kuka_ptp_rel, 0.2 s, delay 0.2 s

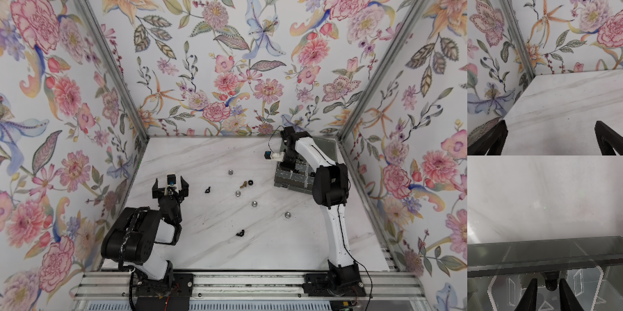R joints 13 141 127 -67 1 -62, 500 -199 44, 13 1 -99, 95 -28 12, 24. L joints -7 91 11 77 -23 12, 361 329 143, 96 29 -5, 27 -94 -23, 95. Camera -126 57 890, 64 0 -77, 0 -100 0

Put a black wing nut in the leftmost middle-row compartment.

R: PTP_REL {A1 0.28, A2 -1.72, A3 3.78, A4 -4.29, A5 0.14, A6 -0.01}
R: GRIP(23.2)
